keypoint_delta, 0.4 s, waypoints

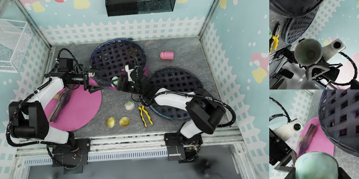R -112 733 419, -82 37 44, 51 81 27, 57. L -185 695 419, 97 23 9, 13 -80 58, 90. Camera 899, -2 89 46, 100 2 0

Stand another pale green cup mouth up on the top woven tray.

R499484502500475493472457501 L512496500501483496507489488
